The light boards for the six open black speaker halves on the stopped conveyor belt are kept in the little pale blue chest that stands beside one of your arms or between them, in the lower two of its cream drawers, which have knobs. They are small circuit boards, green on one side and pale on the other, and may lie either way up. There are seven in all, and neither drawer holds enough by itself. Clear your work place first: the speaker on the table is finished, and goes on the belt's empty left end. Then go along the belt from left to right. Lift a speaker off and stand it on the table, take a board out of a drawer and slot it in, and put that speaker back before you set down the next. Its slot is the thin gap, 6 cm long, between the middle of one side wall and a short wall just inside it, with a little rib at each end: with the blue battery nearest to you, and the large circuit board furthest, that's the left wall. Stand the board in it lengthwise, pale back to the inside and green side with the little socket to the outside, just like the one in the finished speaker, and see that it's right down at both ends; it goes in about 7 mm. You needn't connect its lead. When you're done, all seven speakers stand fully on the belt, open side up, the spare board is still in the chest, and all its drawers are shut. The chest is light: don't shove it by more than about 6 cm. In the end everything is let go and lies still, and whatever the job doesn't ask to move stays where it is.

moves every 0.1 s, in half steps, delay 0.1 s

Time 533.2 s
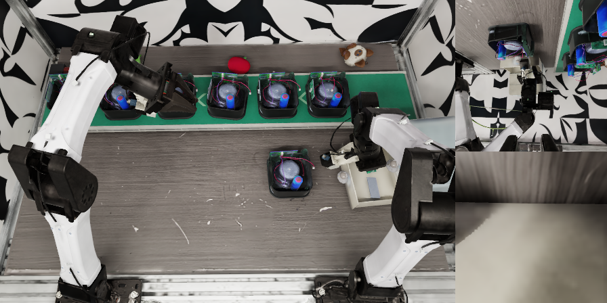C566 R588721339533594502489502599017 L474667350578562491512500599017

R500502503
hold
hold
R500502503500500500488
R500502503500500500488
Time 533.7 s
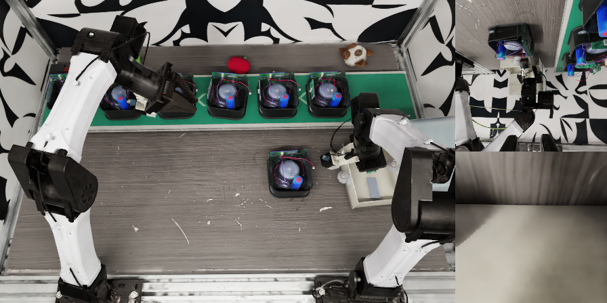C566 R588722339533594502489501599013 L474667350578562491512500599017

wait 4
R500500497500502500505
hold
hold
hold
R496488499 L509498495500502500500
R491474498 L520494488501506498500
R481448498 L538490479501510498500
R474424500 L551486472503514497500
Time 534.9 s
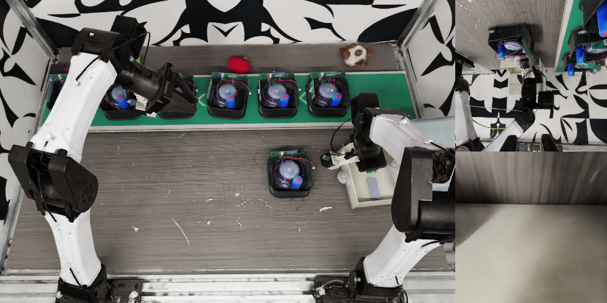C566 R588721338533594501489503599006 L475667350578562490512500599017

R463404501508502499500 L551484472501514496500
R455392494516502500500 L543484479501510496500
R465410492514504501500 L524490489
R455420486523508501500 L509498495
R443430484530512501500
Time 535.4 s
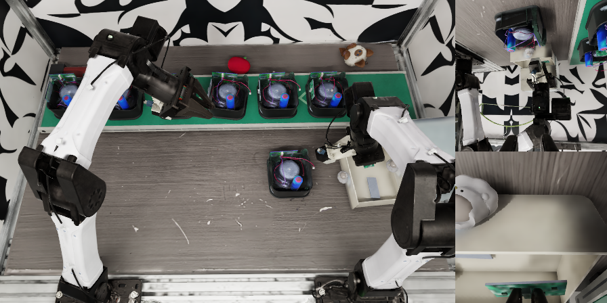C566 R582709338533594503490500599006 L483665345578561484521498598017

R436434484533510501500
R431436480537516502500
R434442480540520505500
R446452481535520505500
R453458485534526515500
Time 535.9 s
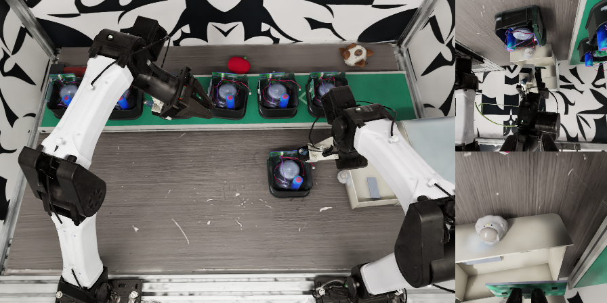C566 R567700335531593518494483598006 L484665345578561484521498598017

R456462490533532522500
R453468488532536534500
R447470493533536542500
R445470494532536547500
R440472497532536549500
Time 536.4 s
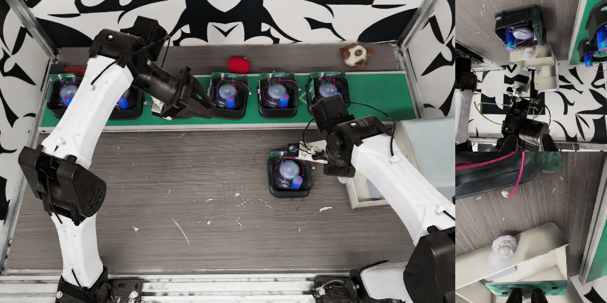C566 R560697331523594526515471594006 L484665345578561484520499598017

R436472496532534549500
R434472498532534552500
R435468501534536553500
R435466504534536553500
R434464505534536553500
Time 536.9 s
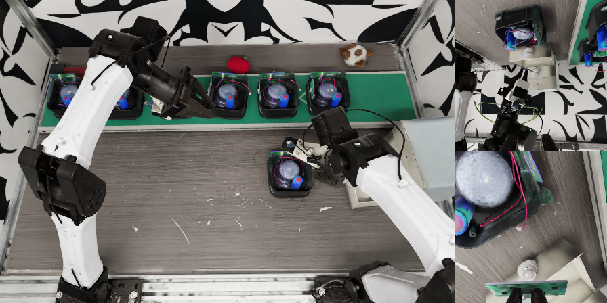C566 R552696327506594534541467585006 L484665345578561484520499598017

R432464507534536556500
R434462508534536556500
R436460509534536556500
R434456511536536558500
R434454511536536558500
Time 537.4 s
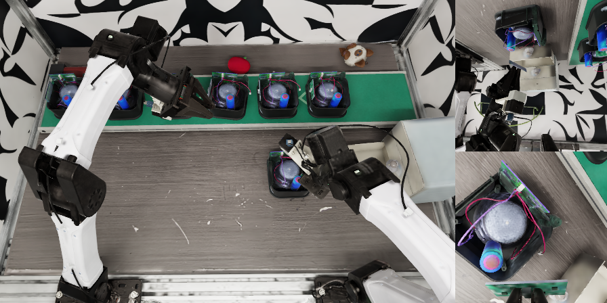C566 R542696324490588546566471570006 L484665345578561484520499598017

R436452512537536559500
R436448515537538559500
R439446517537540559500
R441444519540542559500
R444440518539544560500
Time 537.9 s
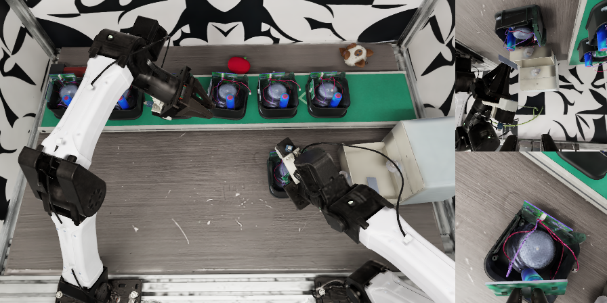C566 R532696320478578559583483553006 L484665345578561484520499598017

R446438518540544561500
R449432521540546564500
R451430519540546564500
R451428519539546566500
R452428518541546567500
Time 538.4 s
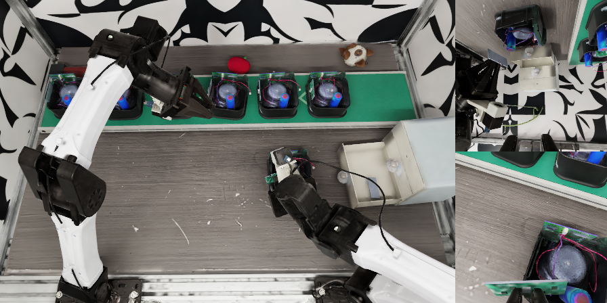C566 R522695318474563573594499535006 L484665345578561484520499598017

R455434517538546567500
R459434515537546569500
R467430522531544572500
R471428526529540575500
R479428529525536580500
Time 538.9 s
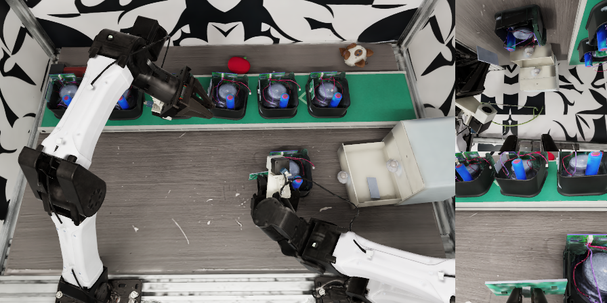C566 R513693318475545586596521517006 L484665345578561484520499598017

R479430529522530580500
R480432528519526581500
R478432526519522581500
R478434526519522581500
R481434526517522581500
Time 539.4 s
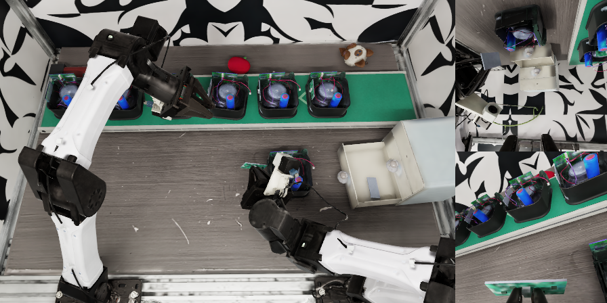C566 R509690322475532592585552505006 L484665345578561484520499598017

R481432526517520581500
R484430526518520582500
R485430524518520582500
R487430525517522581500
R490426525518522582500
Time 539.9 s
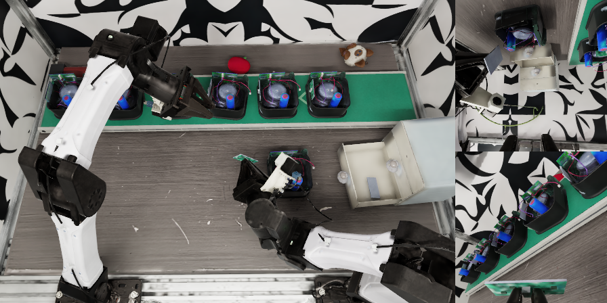C566 R504689326475520595563577500006 L484665345578561484520499598017

R487422525517522584500
R484420526518520585500
R483420524518520585500
R474424523516516578500
R469426519514514571500
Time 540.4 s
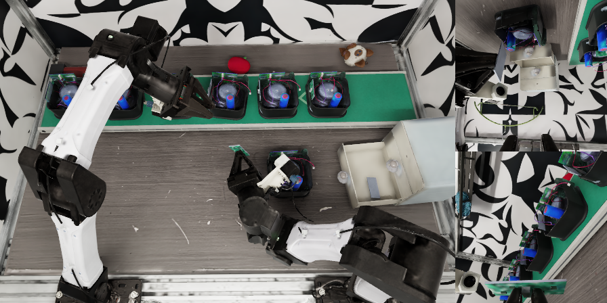C566 R500687330481509598533595497006 L484665345578561484520499598017

R470428514513510563500
R475438508514508553500
R480446502511504543500
R482452500509504536500
R483450499509502533500
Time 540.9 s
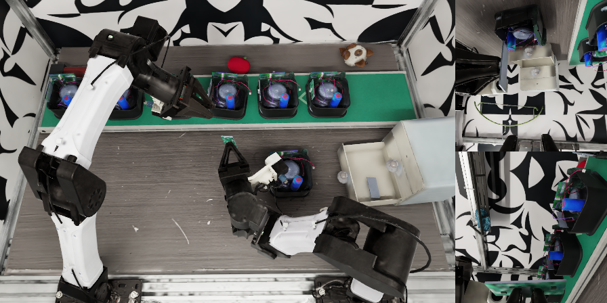C566 R494683334484502599510600499006 L484665345578561484520499598017

R482452500509502530500
R483456499508502528500
R483456499508502528500
R487458497508502525500
R493458496508502522500
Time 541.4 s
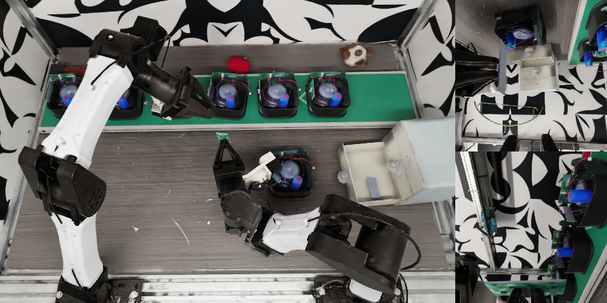C566 R490682335484501599502600500006 L484665345578561484520499598017

R497460495508502519500
R499460494508502519500
R498460496509502518500
R497460495509500518500
R498464496506500515500
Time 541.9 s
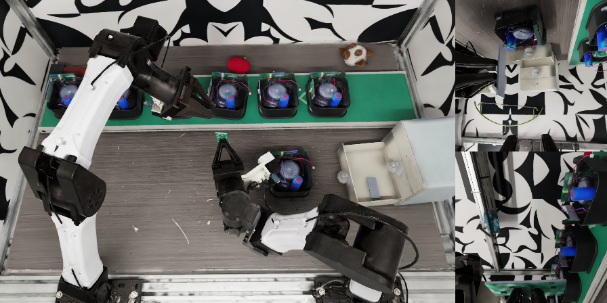C566 R490680335485499599499600501006 L484665345578561484520499598017

R500474497504500511500
R501482498502500507500
R501484498
R501486498
R501490498
